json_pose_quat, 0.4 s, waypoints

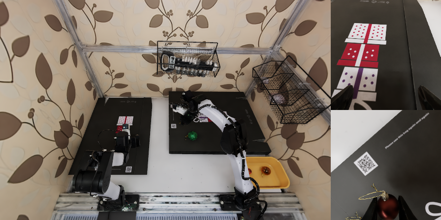R 434 -49 96, 15 22 -96, 77 -63 -3, 27. L 355 295 45, 82 2 -58, 4 -100 2, 93. Camera -123 79 885, 64 -1 -77, -1 -100 1
{"right": {"position": [0.434, -0.049, 0.096], "rotation": [0.070, -0.896, -0.423, -0.115], "gripper": 0.027}, "left": {"position": [0.355, 0.295, 0.045], "rotation": [0.001, -0.887, -0.024, -0.461], "gripper": 0.093}}

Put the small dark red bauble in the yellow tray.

{"right": {"position": [0.400, -0.095, 0.157], "rotation": [0.047, -0.941, -0.299, -0.149], "gripper": 0.022}}
